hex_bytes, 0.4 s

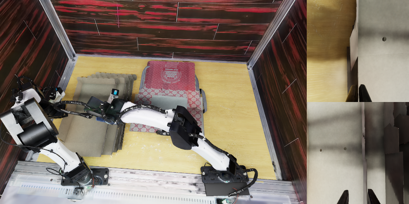R -218 776 427, -29 82 49, 93 36 -5, 25. L -445 816 449, 21 95 23, 98 -21 -3, 2. Camera 889, -1 84 54, 100 1 0

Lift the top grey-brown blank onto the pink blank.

7B98717BC7B87907CEB2A80C7F68038048037F6FFF
